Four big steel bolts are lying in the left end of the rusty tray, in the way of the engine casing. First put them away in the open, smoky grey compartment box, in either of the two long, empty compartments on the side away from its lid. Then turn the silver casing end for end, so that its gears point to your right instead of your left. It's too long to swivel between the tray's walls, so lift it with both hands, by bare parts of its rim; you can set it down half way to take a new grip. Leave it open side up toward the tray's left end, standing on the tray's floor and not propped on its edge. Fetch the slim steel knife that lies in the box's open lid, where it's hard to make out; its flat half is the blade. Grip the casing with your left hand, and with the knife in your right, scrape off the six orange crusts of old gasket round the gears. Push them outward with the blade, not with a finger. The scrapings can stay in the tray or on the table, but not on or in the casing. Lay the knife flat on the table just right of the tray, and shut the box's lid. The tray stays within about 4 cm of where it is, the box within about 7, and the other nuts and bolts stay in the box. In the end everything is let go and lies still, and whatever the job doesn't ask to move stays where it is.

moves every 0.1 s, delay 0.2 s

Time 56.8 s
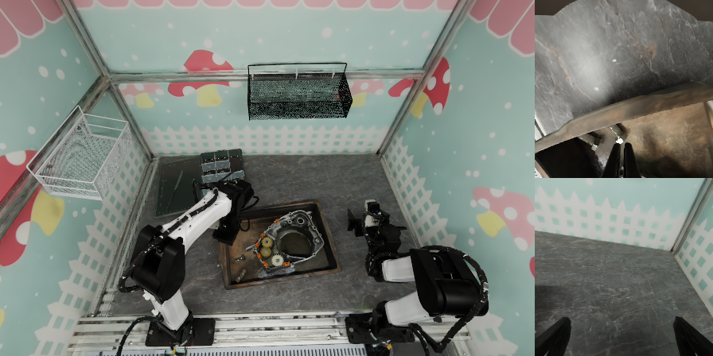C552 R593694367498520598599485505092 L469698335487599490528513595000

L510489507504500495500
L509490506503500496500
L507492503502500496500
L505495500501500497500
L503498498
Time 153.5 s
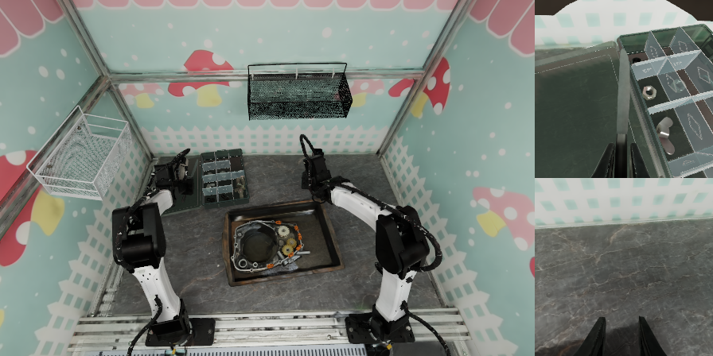C552 R548687400504565576600500494028 L424703405510566575599497489011

L531447517515497499490
L526447516516498499490
L527447517516498498490
L527448518515496498490
L532450519515496497490
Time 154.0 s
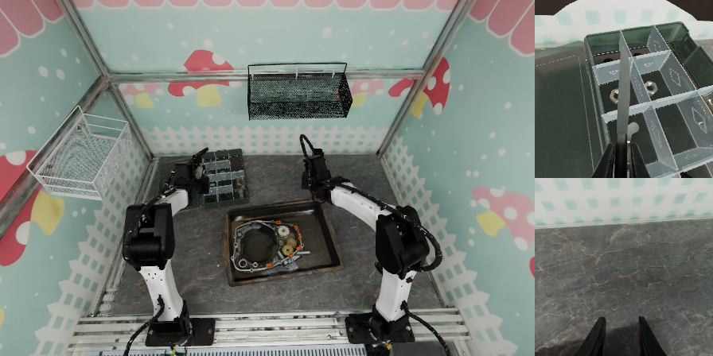C552 R548687400504565576600500494028 L438704406510566574599498488011

L527449519515497497490
L529450521515498496490
L528450524515497496490
L533452526514496496490
L528456523513497496490
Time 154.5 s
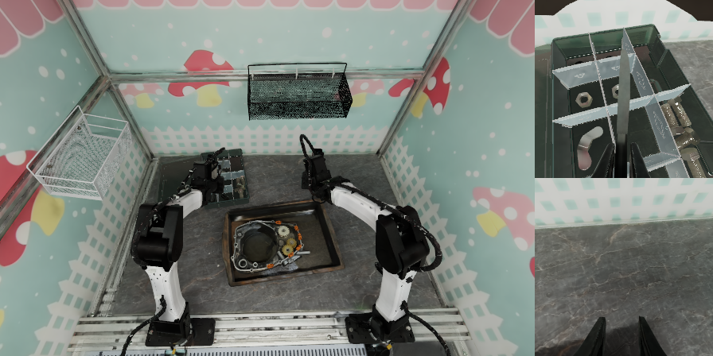C552 R548687400504565576600500494028 L452702407509565575599499489011

L531459521512497496490
L530461520511497495490
L535461521511496495490
L528461519510497495490
L530462518510497495490
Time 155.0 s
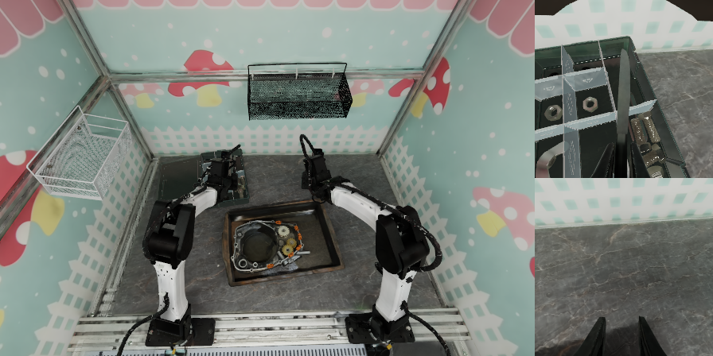C552 R548687400504565576600500494028 L466702411508564577599499490011

L531462519509496495490
L536462520509496494490
L529462518509497494490
L531463516509497494490
L531464517509496494490
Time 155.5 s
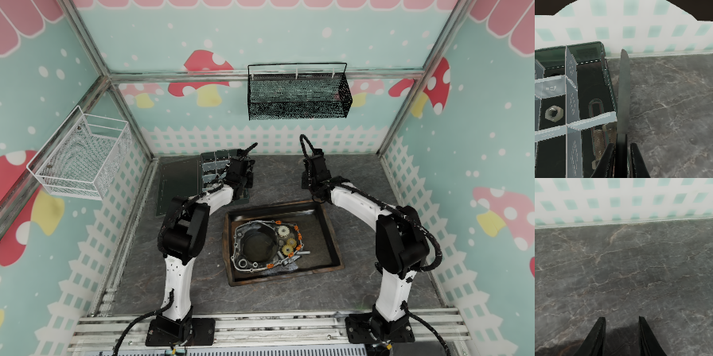C552 R548687400504565576600500494028 L481702414508563577600499490011

L537463519509496494490
L530463517508497494490
L531465516508497494490
L530467516507497494490
L535469518508496494490
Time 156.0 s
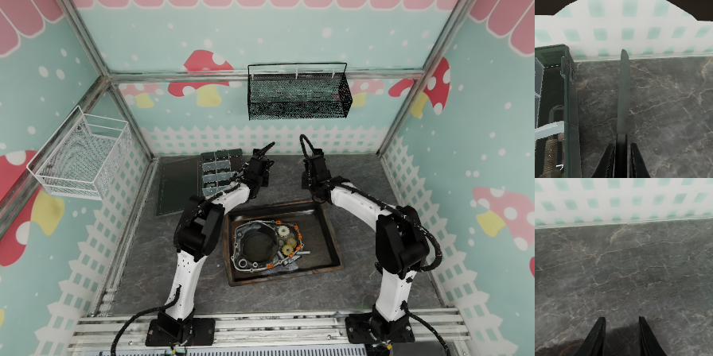C552 R548687400504565576600500494028 L496703416509563577599498490011

L528469515507497494490
L522481513505497495490
L515491513502497497490
L513500516501496498490
L507493515502497498490
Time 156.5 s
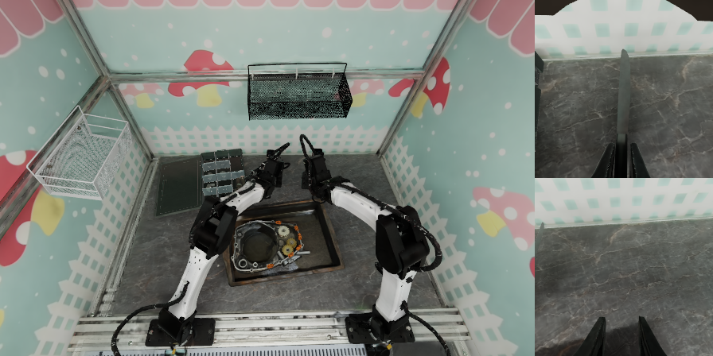C552 R548687400504565576600500494028 L509707418509563577600498490011

L503493512502497498490
L501488511503498497490
L501485514505498497490
L501485515505498497490
L501483515505498496490
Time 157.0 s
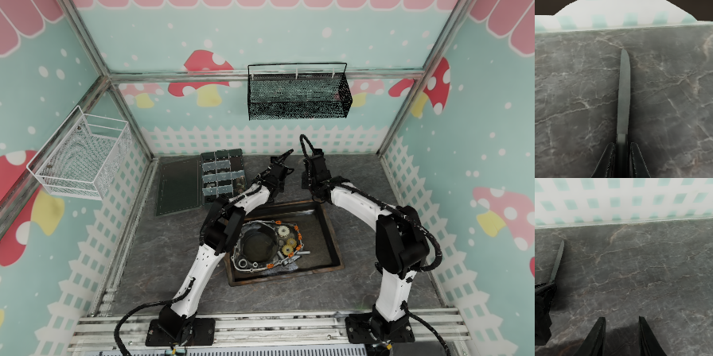C552 R548687400504565576600500494028 L510721418504570571600502492011

L500483514504498496490
L499487511503499497490
L498490509503499497490
L497493508502499498490
L497496508
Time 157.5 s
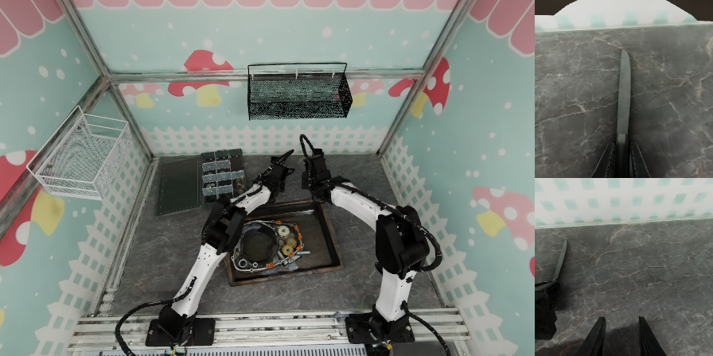C552 R548687400504565576600500494028 L511720420504569572600502492011

L497499508
L496502507501498499490
L496502507
L496502507
L496502506
L496502506
L496501506
L496501506
L496501505
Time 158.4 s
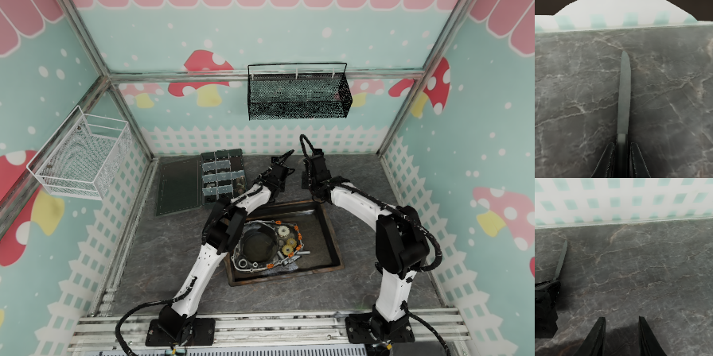C552 R548687400504565576600500494028 L511721420504569573600502493011

L496501504
L498501503
L498501502
L498501501
L498501501
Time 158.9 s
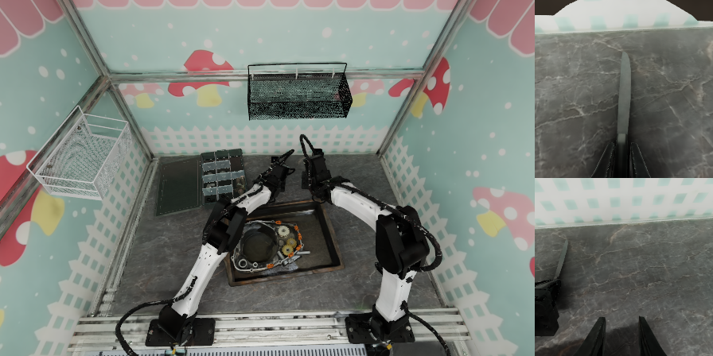C552 R548687400504565576600500494028 L511721421504568573600502493011

L498501501
hold
hold
hold
hold
hold
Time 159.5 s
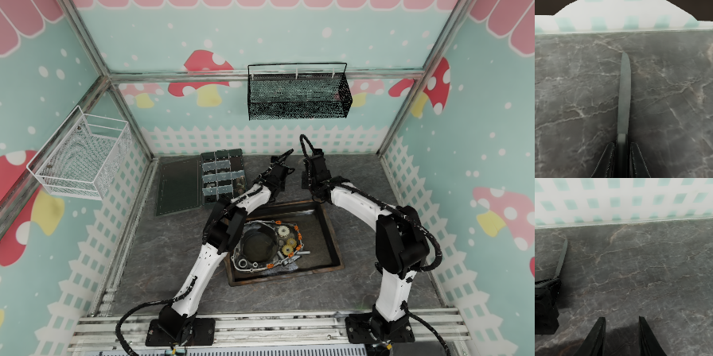C552 R548687400504565576600500494028 L511721421504568574600501494011

L499501499
L499501499
L499502498499501500516
L499503499499501500516
L500488499501501499513
L498472500504499499500
L497458500506499497500
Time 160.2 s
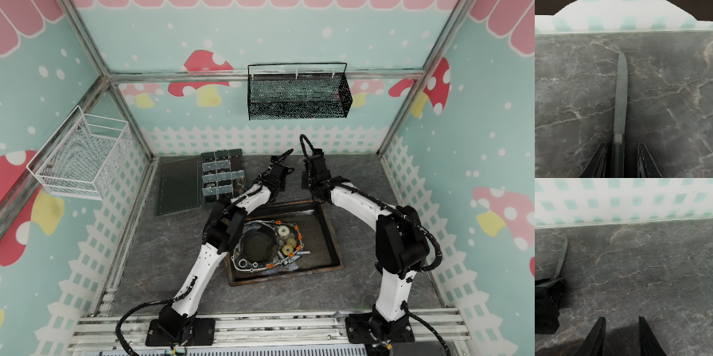C552 R548687400504565576600500494028 L512721422506568573600499493025

L497458500506499497500
L493447492503496496500
L490437485500492495500
L487426478498489493500
L492427485501490493500
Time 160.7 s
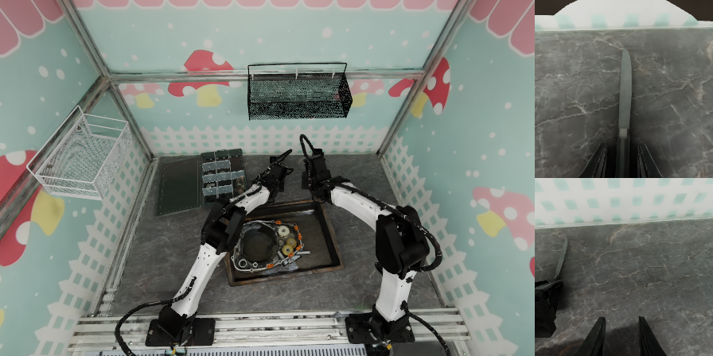C552 R548687400504565576600500494028 L510721419505569572600500494025

L497432494506493493500
L496432490505492493500
L492429483503490492500
L494429485505491493500
L493421483505490492500
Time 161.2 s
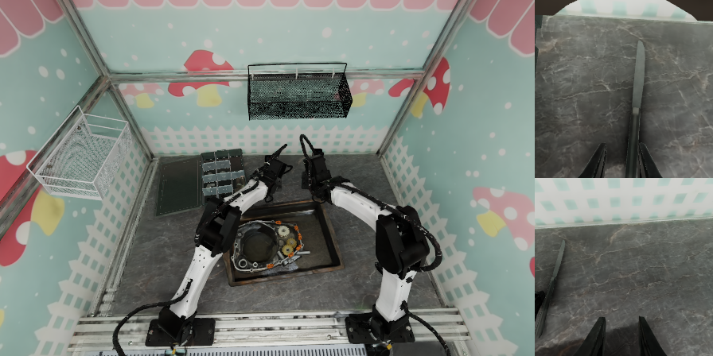C552 R548687400504565576600500494028 L505715411499578563600497505025

L496430489507492493500
L492434480504490493500
L490433473502488492500
L487430466501486492500
L493434474504490493500
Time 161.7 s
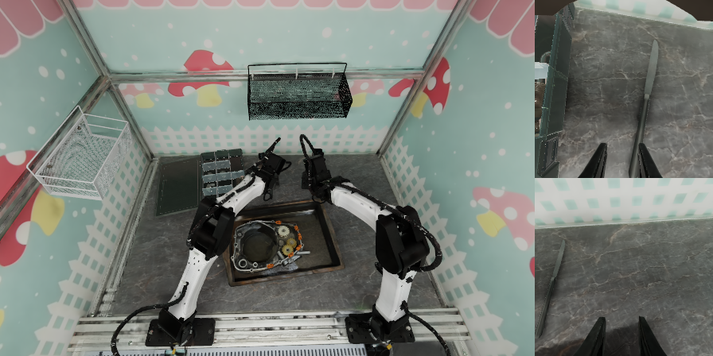C552 R548687400504565576600500494028 L501706405496581558599494514025

L498443483506493494500
L497451477504492494500
L493454467501490494500
L491448457500488493500
L495445467503491493500
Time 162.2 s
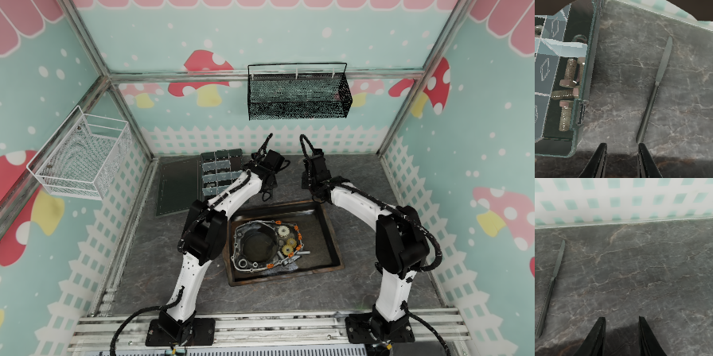C552 R548687400504565576600500494028 L497699396493585552596492527025

L495446466503490492500
L494453463502489492500
L491459454499488492500
L495460463501491492500
R491502504 L496459462501491492500
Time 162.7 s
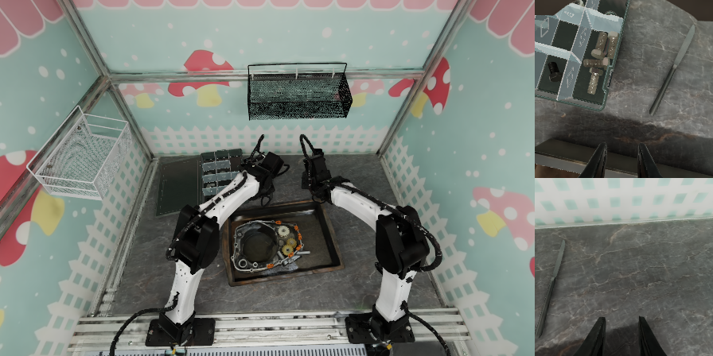C552 R548687400504565576600500494028 L493693383489589543591492540025

R482504509 L494461460500490491500
R474506513 L492463452498488491500
R480507513 L495465462500491492500
R482511511 L495466461499491492500
R483512512500503498500 L494470458498490492500
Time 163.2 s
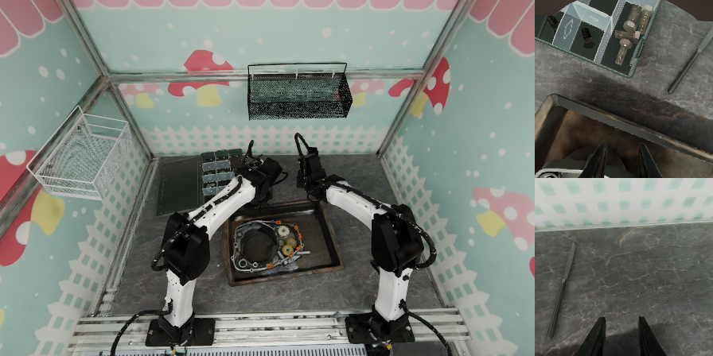C552 R542687402502564576600501497028 L490689369488593534585492552025

R478511515501503498500 L491472450496489492500
R483510512500503498500 L494472459499491492500
R484511511500503498500 L494473459499491492500
R484510513500503499500 L493476456498490492500
R479511515500503499500 L492479450496488492500
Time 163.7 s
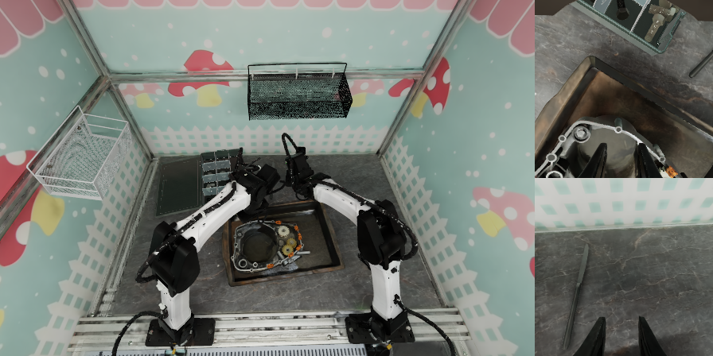C552 R533689405502564577600501497028 L487686355489596525578493563025

R483511511500503498500 L494479460498491492500
R483513510499503498500 L494481459498490492500
R484514511499503498500 L493484456497490492500
R480514515500503498500 L492486449496489492500
R486514510499503498500 L495484460498491493500
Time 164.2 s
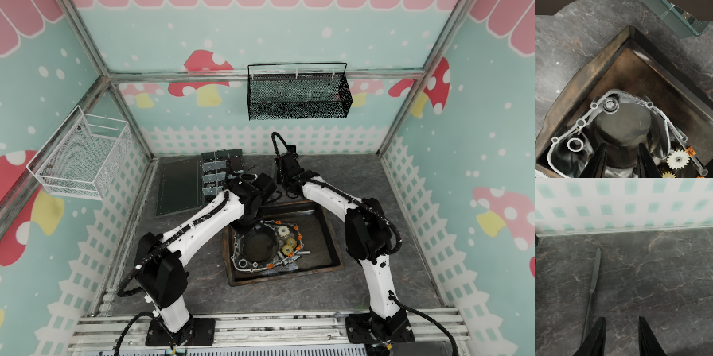C552 R525691409502563577600501497028 L485685341491598516569494572025

R487518509499503497500 L494486460497490492500
R487520509499503497500 L494491458496489492500
R484522513500503498500 L491495450494488492500
R490520509499503498500 L495491461497491493500
R493520506499503497500 L497499470497491492500
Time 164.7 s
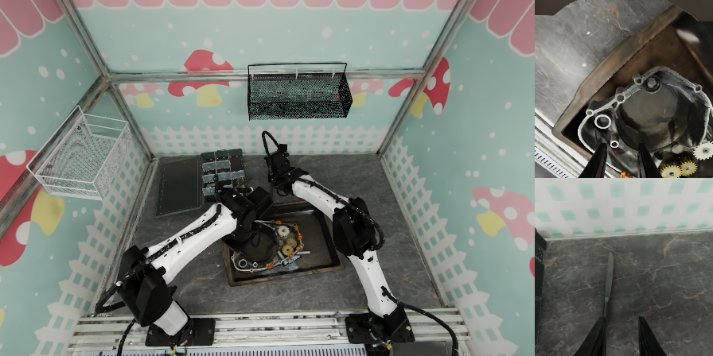C552 R516694414502562578600502496028 L482687325495600505558499582025

R497518506499503497500 L499507477497491493500
R497516507500503498500 L499513478496491493500
R497517506500503498500 L502509484498492492500
R498517505499503498500 L504504488500493491500
R499514504500502498500 L505498492502495492500
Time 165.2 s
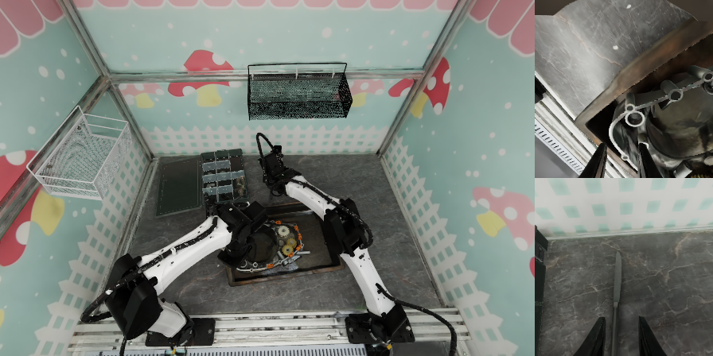C552 R512698416503562578600501496028 L481693316497600496549505587025

R499515504500502498500 L505493495503497493500
R499516504500502498500 L504489497504498494500
R498518505500502498500 L503488497504499495500
R497519506 L502488497504500495500
R498517506 L501488497504500496500
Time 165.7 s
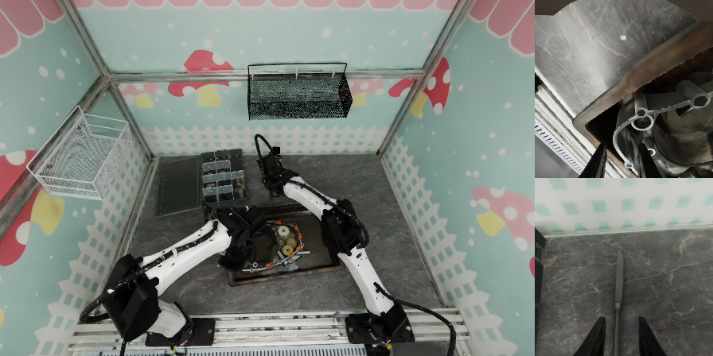C552 R511701417503563578600501495028 L482696314501600493544506589025

R498515506 L500490497504500496500
R499512505501503499500 L500494498502500498500
R499510504501503499500 L500498498
R501508503
R501508502
